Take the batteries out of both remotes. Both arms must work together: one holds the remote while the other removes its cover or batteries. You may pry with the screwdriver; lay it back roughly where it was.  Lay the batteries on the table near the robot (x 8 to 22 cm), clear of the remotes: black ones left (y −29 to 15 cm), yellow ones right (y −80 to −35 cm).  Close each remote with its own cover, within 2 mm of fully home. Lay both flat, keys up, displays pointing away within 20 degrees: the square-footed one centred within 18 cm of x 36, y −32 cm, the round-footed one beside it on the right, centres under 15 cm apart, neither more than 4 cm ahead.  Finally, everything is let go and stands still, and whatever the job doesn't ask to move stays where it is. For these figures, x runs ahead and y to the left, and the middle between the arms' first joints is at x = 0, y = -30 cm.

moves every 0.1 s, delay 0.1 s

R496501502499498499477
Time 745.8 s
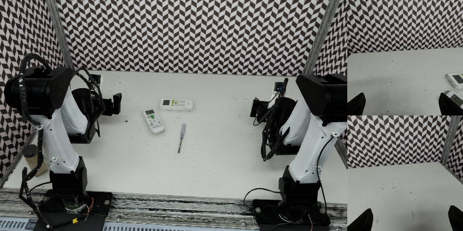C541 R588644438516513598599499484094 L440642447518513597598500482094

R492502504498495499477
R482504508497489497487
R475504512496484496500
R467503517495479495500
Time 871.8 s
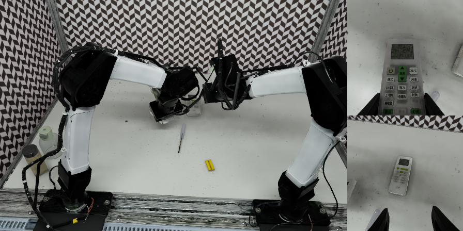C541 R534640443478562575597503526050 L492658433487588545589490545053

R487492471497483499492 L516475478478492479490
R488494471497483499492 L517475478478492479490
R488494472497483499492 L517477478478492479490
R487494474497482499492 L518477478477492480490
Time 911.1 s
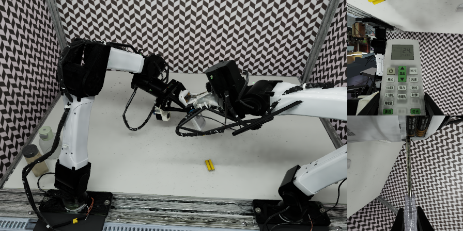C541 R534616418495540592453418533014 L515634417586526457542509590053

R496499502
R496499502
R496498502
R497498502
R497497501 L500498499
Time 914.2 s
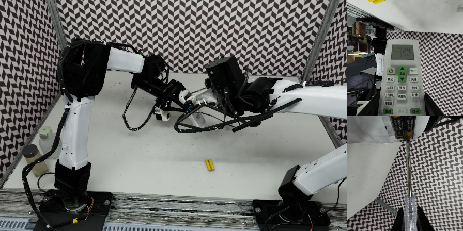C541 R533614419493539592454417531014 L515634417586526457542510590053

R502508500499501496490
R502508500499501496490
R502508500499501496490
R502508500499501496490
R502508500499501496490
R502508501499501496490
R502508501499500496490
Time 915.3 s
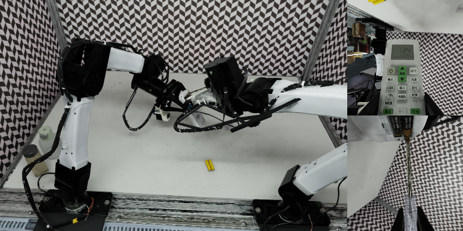C541 R533614420494538592454417531014 L515634417586526457542510590053

R502509503
R502509503
R502508503
R502508502
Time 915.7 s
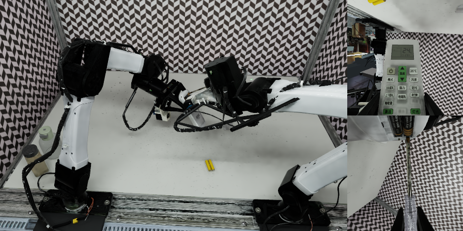C541 R533614421494538592453417531014 L515634417586526457542509590053

R502508502
R502508502
R502508501
R502508501
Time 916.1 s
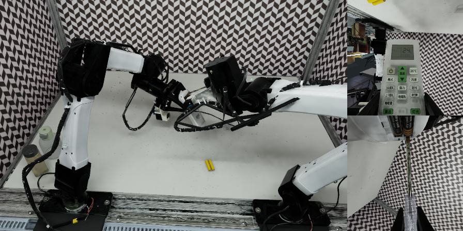C541 R533614421494538592453417531014 L514634417586526457542509590053

R502508501
R502508501
R501508501498499498490 L501499498
R500509501498499498490 L501498498
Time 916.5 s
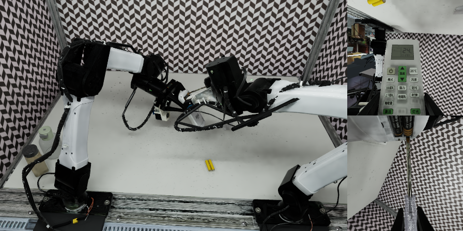C541 R533615421493538592454417531014 L514634417586527458541510591053

R499509501498498498490 L501498498
R499510501497498498490 L501497497
R499510500497498498490 L501497497
R499510500497498497490 L501497497
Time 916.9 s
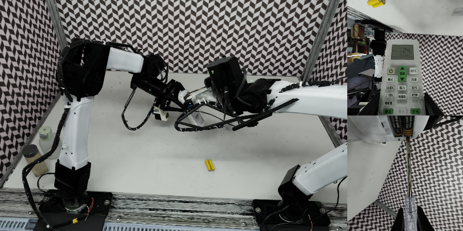C541 R533615422492538592455416531014 L514635418586528458541510591053

R499510499497498497490 L502497497
R499510499497498497490 L502497497
R499510499497499497490 L501497497
R499510499497499497490 L501497497
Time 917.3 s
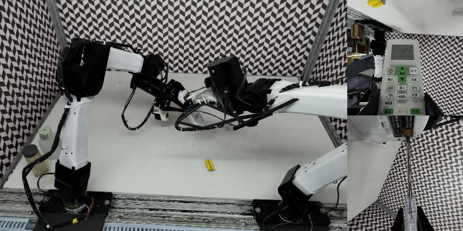C541 R533615422491538592455416530014 L514635418586528458541510591053

R499510499497499497490 L501497497
R499509499498499497490 L501497497
R499509499498499497490 L501497497
R499510499497499497490 L502497498
R499509499497499497490 L502497498
R499509498497499497490 L501497498
R499509499497499497490 L501497498
R499509499497499497490 L501497498
R499509499497499497490 L502497498
R500508498498499497490 L502497498
R500507498498499497490 L502498498
R501504498498500497490 L501497498
R502500497498500497490 L501498498
R504498496498500496490 L501498498
R506495495499501496490 L501498498
R506495493499502496490 L501498499
R506495492499502496490
R506497492500503496490
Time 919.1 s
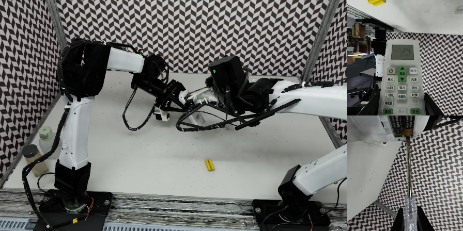C541 R533615421491539592454417531014 L515634417586527457542510590053

R507499492500503496490 L498500502
R506501493499503497490 L498501503
R506503494499502497490 L498502504
R506503495498502497490 L498503504501498503490
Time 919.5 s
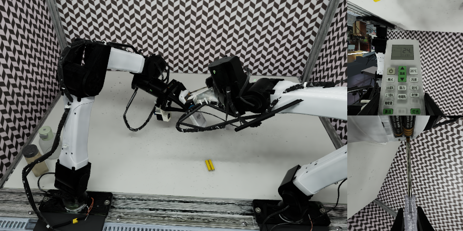C541 R533614420492538592454417530014 L515633416586525456543510590053

R506503495498502497490 L498503504501498503490
R506503495498502497490 L498503504501498503490
R506503495499502496490 L498503504
R505503495499501496490 L498503504
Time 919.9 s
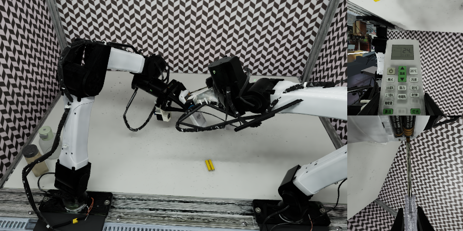C541 R534614420492538592455416531014 L515633416586525456543510590053

R505502496499501496490 L498503504
R504502497499500497490 L497503504
R501497499 L497504503501499503490
R500496500 L497504503501499503490
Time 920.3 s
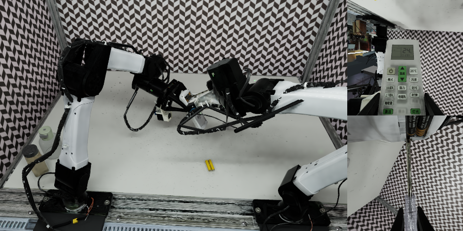C541 R535616419495540591452419533014 L515633416586524456543510590053

R500496500 L497504503501499503490
R500496500 L498504503502499502490
R500496501 L498504503
R499496501 L499503502
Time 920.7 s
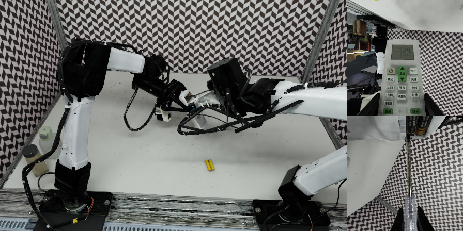C541 R535616419495540591451419533014 L515633416586524456543511590053

R499496501 L499503501
R499496501501501503490 L499502501
R499496501
R498496501
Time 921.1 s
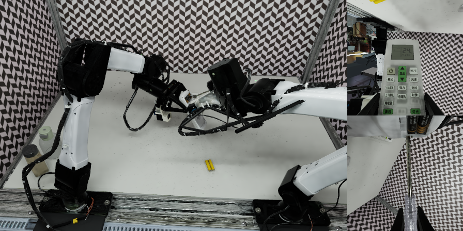C541 R535616419495540591450420533014 L515634416586526456543510590053

R498496501
R498496501
R498496501
R498497501
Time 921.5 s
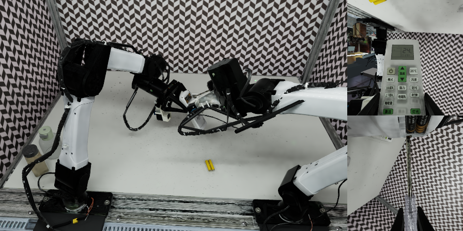C541 R535616419495540591451419533014 L515634416586526456543510590053

R497497501
R497497500501500500490
R497497500
R497497500
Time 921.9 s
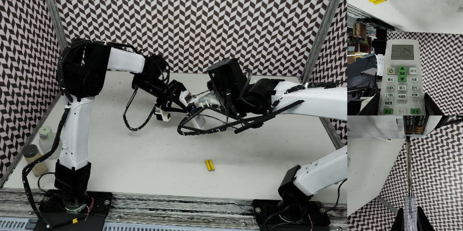C541 R535616418495540592451419533014 L515634416586526456543509590053

R498498501
R498498502
R498498502
R498498502
R498498502
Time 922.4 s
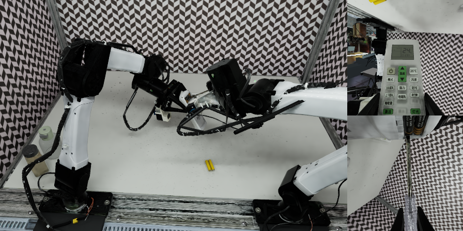C541 R535615418495540592451419533014 L515634416586526456543509590053

R499498501
hold
hold
hold
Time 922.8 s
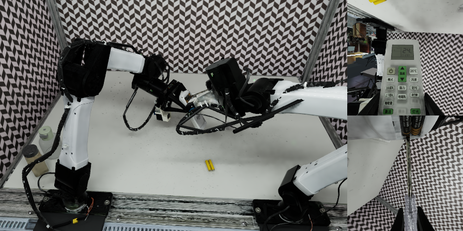C541 R534615419495539592452419532014 L515634416586526456543509590053

hold
R500500500
R500501500
R499501501
R498502501
R498503501
R498502501
R498502500
R498503500
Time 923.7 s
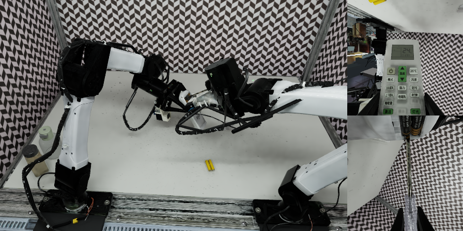C541 R534615419496539592452419532014 L515634416586526457542510590053

R498502500
R497503500
R498502500
R498502500
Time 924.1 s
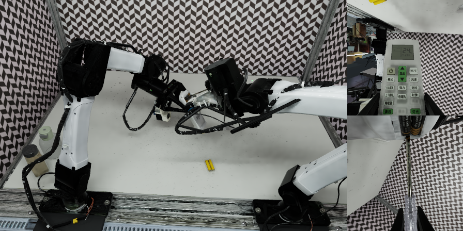C541 R534615419496539592452419532014 L515634416586526457542510590053

R499502501
R500502502
R500503504
R501503504
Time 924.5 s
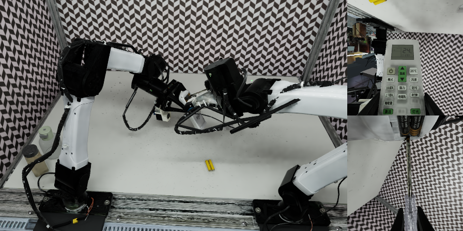C541 R534615419496539592452418532014 L515634416586526457542510590053

R501504505
R501504505
R502504505
R502504505
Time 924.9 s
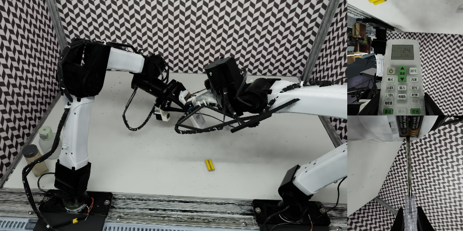C541 R533615420495539592452418532014 L515634416586527457542510590053

R502504504
R503505503
R503505503
R503504503
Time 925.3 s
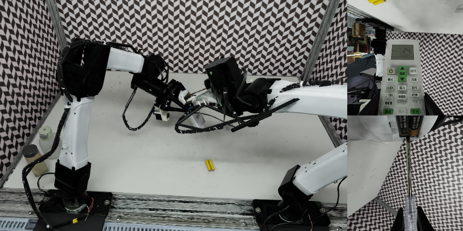C541 R533615421494539592452418531014 L514634417586526457542509590053

R503504502
R503504501
R503504501
R503504500
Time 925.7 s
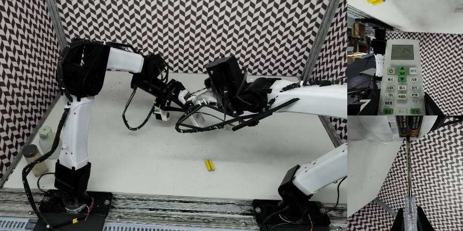C541 R533615421493539592452418531014 L514634417587526457542509590053

R503504500
R503504500
R503504500
R502503500
R502503500
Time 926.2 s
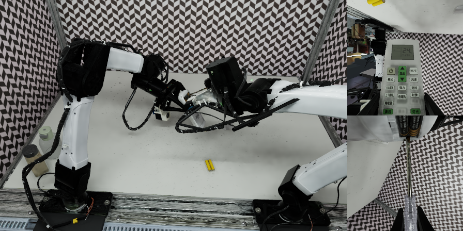C541 R533615421493539592452418531014 L514634417586527458542509591053

R502503500 L501499499
R502502500
R502503500
R502502500
R502502500
R502502500
R502502500
R502502500
R502502500
R502502500
R502502499
R502503499
R503503499
R503503499
R503503498
R503503498
R503503498
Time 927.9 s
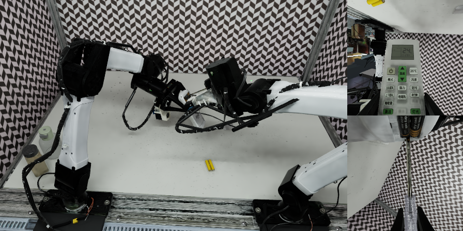C541 R533616421493539592452418531014 L514634417586527458541509591053

R503503498
R503503498
R503502498
R503502498
R503502499
R502502499
R501503499499499498490
R501503499
R500503500
R500503500
R500503500
R500503500
R500503500
R500502500
R500502500
R500502500
R500502500
R500502500
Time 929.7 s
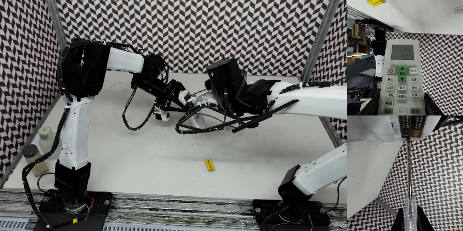C541 R533616421493539592452418531014 L514634417586527458542509590053

R500502500
R500502500
R500502500
hold
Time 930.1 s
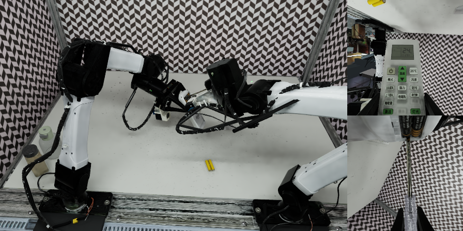C541 R533617421493539592452418531014 L514635417586527457542510590053

hold
R499502500
R499502500
R498503501499499500490
R497504501 L500498500
R496504502499498501490 L500497500
R495505502 L500497500
R495506502498498501490 L500497500
R494506502 L500497500
R495505501 L500497500
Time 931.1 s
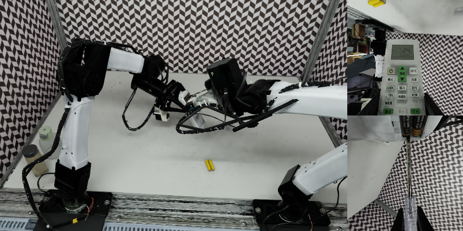C541 R534617422493540592452418532014 L514635417586527457541510590053

R495505500 L500497500
R494504500499497501490 L501497500
R494504500499497501490 L501497500
R494504500499497501490 L501497500
R494504499 L501497500
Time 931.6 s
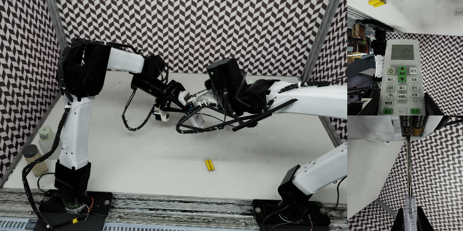C541 R534617422493540591452418532014 L514635417586527457541510590053

R494504499 L501497500
R494504499 L501497500
R494504499 L501497500
R495504499 L501497500
R494504499 L501497500
R494504499 L500497500
R494504499 L500498499
R494504500498496501490 L500498499
R494504500497495502490 L500498500
R494505501496492503490 L500498499
R494505501494489504490 L500498499
R493505502494488504490 L500498499
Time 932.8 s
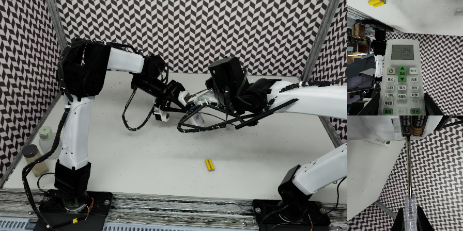C541 R534617423490541591452418532014 L514635417586527457541510590053

R493505501494488504490 L500498499
R492504500494489503490 L500498499
R492504499495489503490 L500498499
R492504499495489503490 L500498499
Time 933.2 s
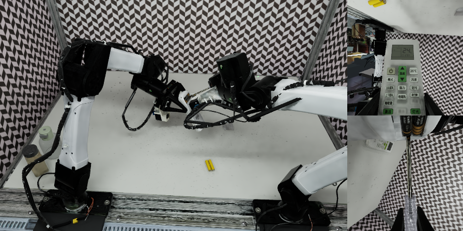C541 R534618425482545587453418533014 L514635417586527457541510590053

R492503499495489503490 L500498500
R491503499495489502490 L500498500
R491503498495489502490
R491502498495489502490
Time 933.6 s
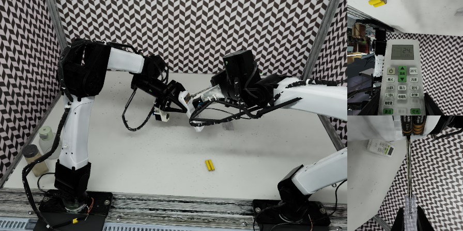C541 R535619426475548584453418533014 L514635417586527457541511590053

R490502499495489502490
R490502499495489502490
R489502499495488502490 L500498501
R489502498495488502490
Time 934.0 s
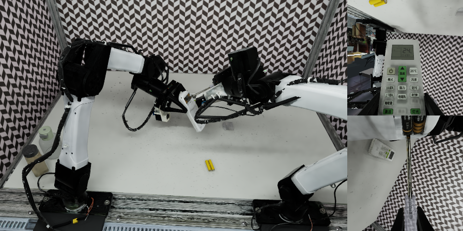C541 R535620428469550581454418533014 L514635417586527457542511590053

R489502498495488502490
R488502498495489502490
R488502498495489502490
R488502498496488503490
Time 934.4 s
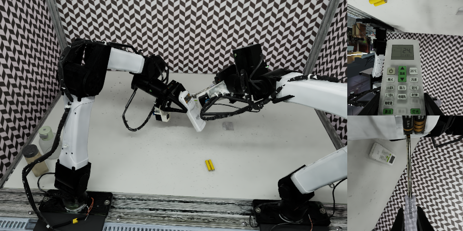C541 R535620429463553577453418534014 L514635417586527457542511590053

R487502497496488503490
R487501497496488503490
R486499498496488503490
R484497498497487504490 L499501502
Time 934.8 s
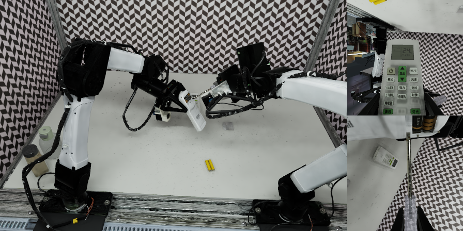C541 R536622430458556572453419535014 L514634416586526457542510590053

R484496498497487504490 L499502502
R484497498497488505490 L499502502
R484496497497488504490 L499502502
R484496497497488504490 L499502502
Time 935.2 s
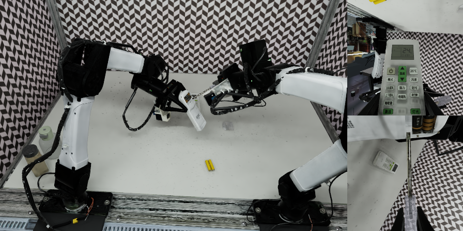C541 R536623431452557567453419535014 L514634416586526457542510590053

R484496497497487504490 L499502502
R484496497498487505490 L500502502
R484495497498487505490 L500502502
R485495496498488504490 L500502502
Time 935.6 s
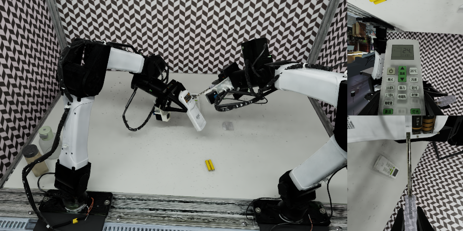C541 R535624433447558561453419536014 L514634416586526457542510590053

R485494497498488504490 L499502502
R485493496499489504490 L499502502
R485493495499490503490 L500502502
R486492494500491503490 L500502502
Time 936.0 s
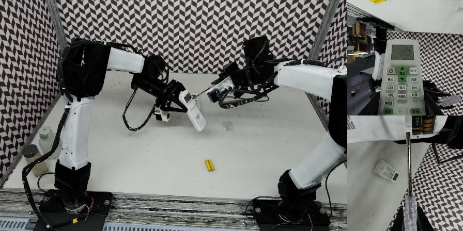C541 R535625434442559556453419536014 L515634416586526457542510590053

R486492493501492502490 L499502502
R487491493501493502490 L500502502
R487491493501494502490 L499502502
R489492494501495502490 L499502502
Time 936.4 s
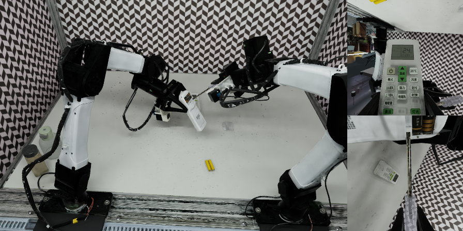C541 R535625434441559555452420536014 L515634416586526456543510590053

R489493495501495502490 L499502502
R490494495501496502490 L499503502
R491494496501497503490 L500503502
R492495497501497503490 L500503501
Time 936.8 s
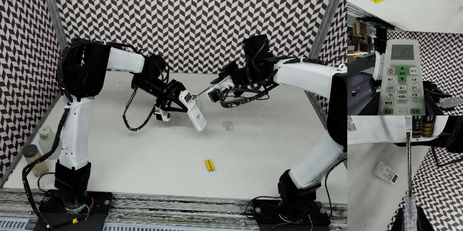C541 R534624433441559554451420534014 L515633416586526456543510590053

R493495497501497503490 L500503501
R493495497500498503490 L500503501
R494495498501499503490 L500503501
R496495500 L500503501
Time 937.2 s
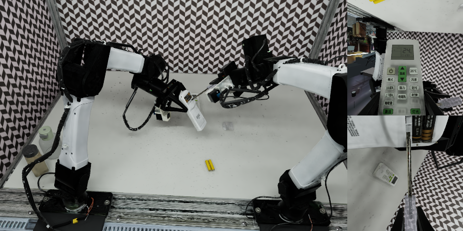C541 R533624433439559553451420534014 L515634416586526457542509590053

R497495500 L500502501
R499495502 L500502500
R500496502 L500503499
R500496503 L500503499
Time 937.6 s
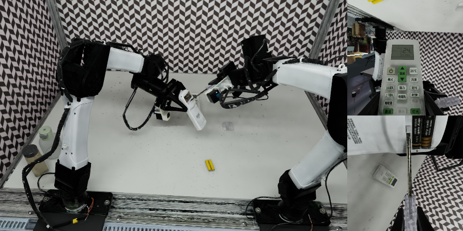C541 R532624432438559552451420533014 L515633417587526457542508590053

R500496503 L500503499
R501496503 L500503499
R500496502 L500503499
R500496502 L500503499
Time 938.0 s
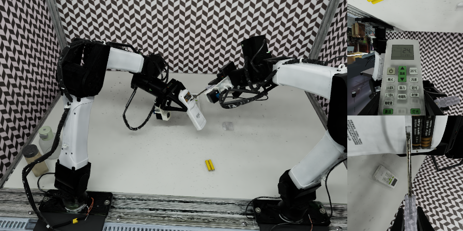C541 R532624432438559552452419534014 L514633417587526457542508590053

R500496502 L500502499
R500496503 L500502499
R500496503 L500502499
R502495502 L500502499
R503495502502501500490 L500502499
R507494501503503499490 L500502499
R510493500504505498490 L500502499
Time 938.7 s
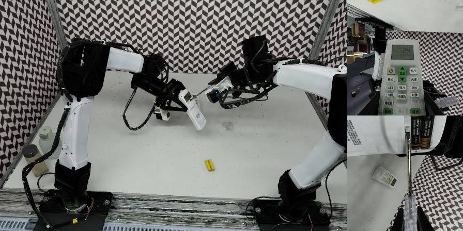C541 R532624432438558552452419533014 L515633417587526457542509590053

R514492498505508497490 L499503499
R516492497506511495490 L498503499
R517490495508516493490 L498503500
R517489494509519492490 L498503500
